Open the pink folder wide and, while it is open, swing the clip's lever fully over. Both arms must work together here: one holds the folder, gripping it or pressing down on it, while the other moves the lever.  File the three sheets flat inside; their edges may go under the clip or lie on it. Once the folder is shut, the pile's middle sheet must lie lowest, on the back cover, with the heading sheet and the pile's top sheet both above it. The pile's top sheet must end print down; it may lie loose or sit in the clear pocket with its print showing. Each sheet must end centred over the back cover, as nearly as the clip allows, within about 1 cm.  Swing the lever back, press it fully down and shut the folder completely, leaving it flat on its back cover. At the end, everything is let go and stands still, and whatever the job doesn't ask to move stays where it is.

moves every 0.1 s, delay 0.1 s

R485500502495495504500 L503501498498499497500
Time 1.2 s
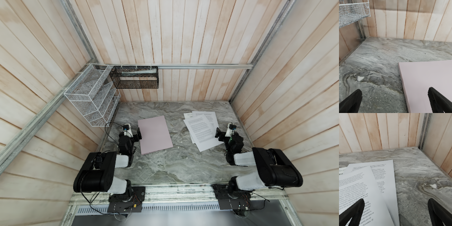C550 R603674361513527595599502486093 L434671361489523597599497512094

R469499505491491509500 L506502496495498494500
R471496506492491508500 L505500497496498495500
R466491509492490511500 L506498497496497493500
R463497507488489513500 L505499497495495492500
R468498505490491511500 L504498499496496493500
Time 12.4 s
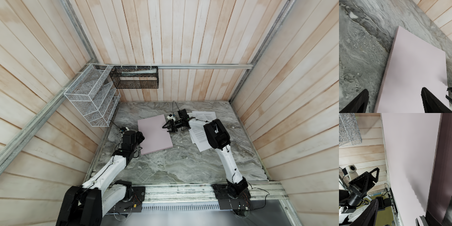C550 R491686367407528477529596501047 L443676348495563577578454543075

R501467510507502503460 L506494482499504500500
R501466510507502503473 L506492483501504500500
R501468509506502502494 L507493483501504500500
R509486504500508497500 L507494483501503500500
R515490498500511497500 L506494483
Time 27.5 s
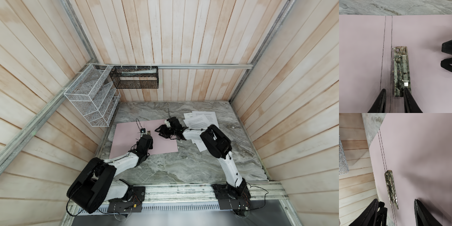C550 R478690362414548518547588491053 L458688348491564576599500512026

R501504499
R501504499
R501504498
R501504499
R501504499 L501504501500500500495
R501504498 L501507502500500500495
R501504499 L502509503
R501504499 L501508503
R501504499 L501508502
R501503499 L501508501
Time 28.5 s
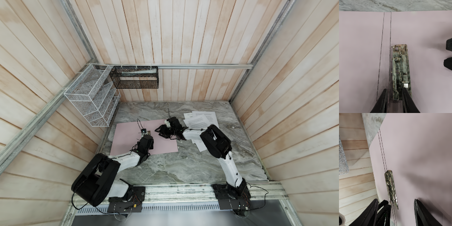C550 R478690362414548518547588491052 L459691349491565576599501511022

R501503499 L500507500
R501503499 L499506498
R501503499 L498504496
R501503499 L497504495
R501503499 L497505494
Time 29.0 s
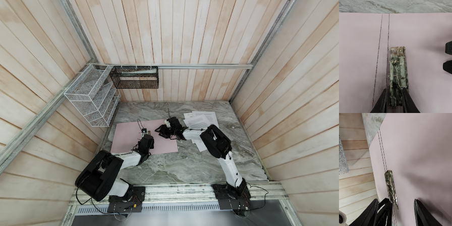C550 R478690362414548518547588491052 L460692351491563577599500511022

R501503499 L497506494
R501503499 L497506494
R501503499 L497505495499501500495
R501503499 L498502497499501500495
R501503499 L499501499500501500494
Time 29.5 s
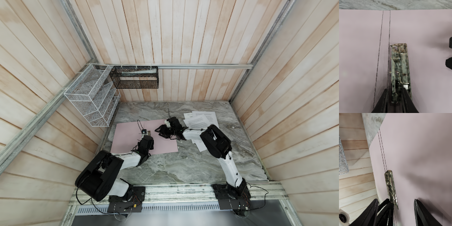C550 R478690362414548518547588491052 L459693349491564576599500511019

R501503499 L501499501500501500494
R501503499 L501499501500501499494
R501503499 L501499500500501499495
R501503499 L502499500500501499495
R501503499 L501499500500500499495
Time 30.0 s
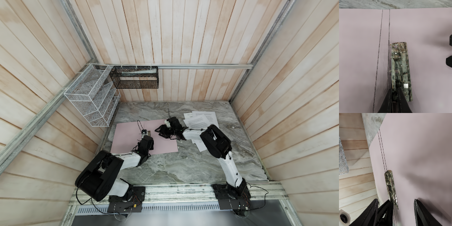C550 R478690362414548518548588491052 L459693349491564576599501511008

R501502499 L502499500500501499495
R501502499 L502499500500501499495
R501503499 L502499500500501499495
R501502499 L502499500500501499507
R501502499
R501502499
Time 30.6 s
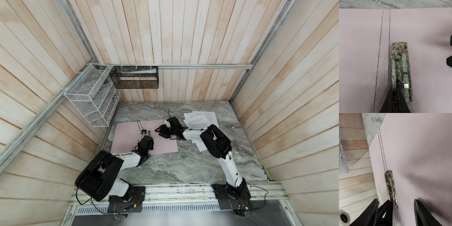C550 R478690362414548518548587491052 L459693349491564576599501511007

R501502499
R501502499
R500502499
hold
L498500503500503500490
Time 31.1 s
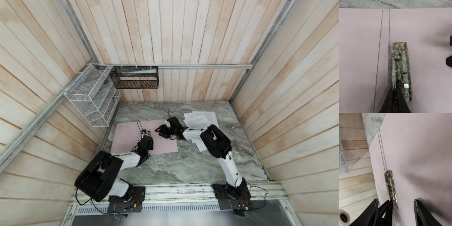C550 R478690362414548518548587491052 L459693349492564576599500510007

L497500506500506500494
L497499508500510501494
L497500509501512501494
L499500507501509501494
L500500507501510501494
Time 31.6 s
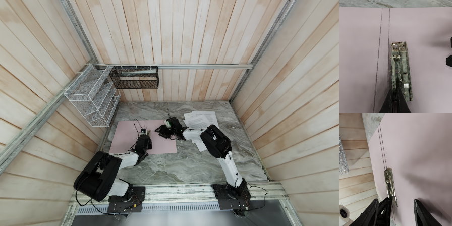C550 R478690362414548518547588491052 L458693351498565576600499503007

L500499509501511501494
L500499508502509501494
L501500509502510501494
L501499511502511501494
R502501501 L502499510502509501494
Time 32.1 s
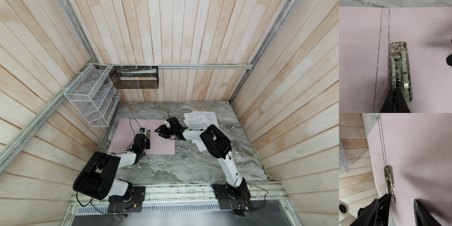C550 R477690362414548517547588491051 L456693352505565575600499494007

R502501501 L503499509502507501494
R502501502 L504499508502505501494
R502501502 L504499507502504501494
R502501502 L504499507502504501494
R502500502 L504499507502504501494
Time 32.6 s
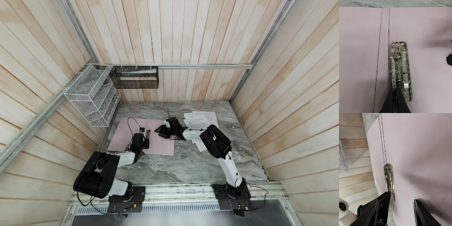C550 R477690362414548517547588491051 L456693353508565575600499490007

R502500502 L504499506501503501494
L504499505
L503499505
L502499504
L502499503
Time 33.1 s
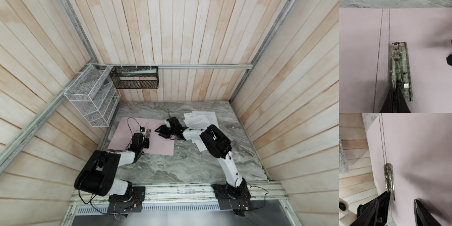C550 R478690362414548518547588491051 L456693354509565576599500489007

L501499502
hold
hold
hold
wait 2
R502505497 L501500500501500500509
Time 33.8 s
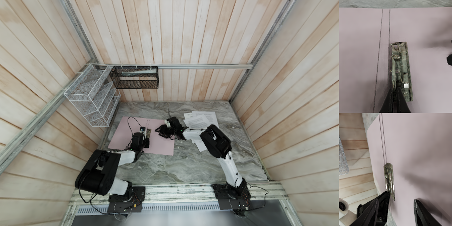C550 R478690363414548518547588491051 L456693354509565576599500488007

R504511495
R504511495
R504511495
R503510495 L500492501498500500500
R503510495498499498500 L500484502495500500500
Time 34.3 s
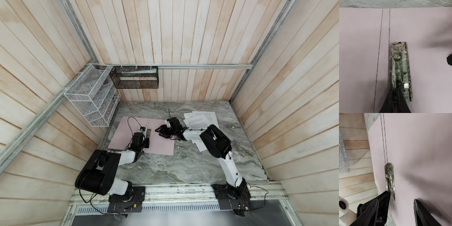C550 R478690362414547519546588492051 L456693355509565576599500488007

R504510495497499498500 L500477506489499501500
R503511495497499498500 L500472509485499501500
R503511495497499498500 L501470514482499501500
R503510494497499498500 L500470517480499501500
R502511493497499498500 L500477518477498501500
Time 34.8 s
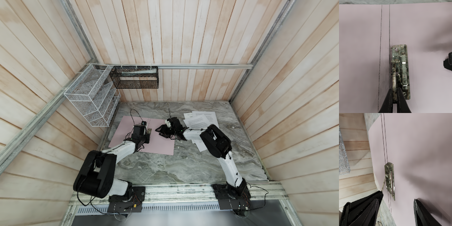C550 R478690363414547520546588492051 L457686359507577563599501487007

R502511492497499498500 L498492510472498502500
R502510493497499498500 L497503502467498503500
R502510493497499498500 L496505500467498503500
R502511493497499498500 L496507500467498503500
R502510493497499498500 L496508499467498503500
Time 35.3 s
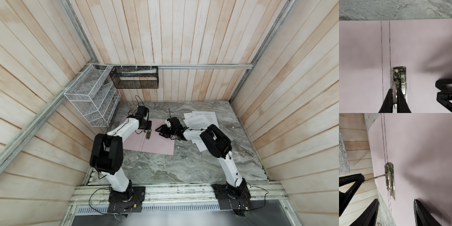C550 R478690363414547520546588492051 L459681373505592539599501487007

R502510493497499498500 L496510499470498503500
R502511493497499498500 L496511498474498503500
R502511493497499498500 L495513497481498502500
R502511493497499498500 L495514497487498501500
R502511493497499498500 L495511493490498501500
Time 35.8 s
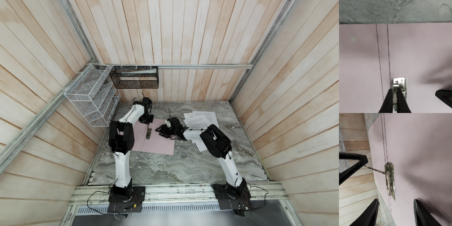C550 R478690363414547520546588492051 L460685381502599514599500487007

R502511493497499498500 L495514493492498501500
R502510493497499498500 L495516495493498501500
R502510493497499498500 L495518496494498501500
R502511493497499498500 L495517494494498501500
R502511493497499498500 L494517492494498501500
